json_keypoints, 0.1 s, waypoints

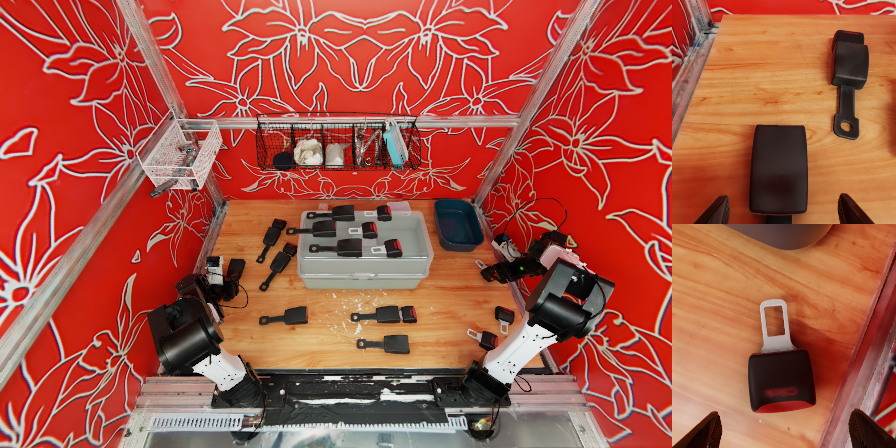R 353 -504 63, 39 12 -91, 37 -93 3, 73. L 343 435 65, 90 -5 -44, -5 -100 1, 65. Camera -129 66 887, 65 0 -76, 0 -100 0
{"right": {"points": [305.9, -518.7, 172.6, 336.1, -460.6, 61.7, 370.4, -547.4, 64.9]}, "left": {"points": [235.4, 441.7, 117.1, 340.9, 393.0, 65.3, 345.3, 477.7, 64.1]}}

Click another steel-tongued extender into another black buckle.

{"right": {"points": [315.8, -518.7, 152.5, 346.0, -460.4, 41.6, 380.5, -547.6, 44.9]}, "left": {"points": [245.4, 441.3, 97.2, 351.0, 392.6, 45.2, 355.2, 478.0, 44.1]}}
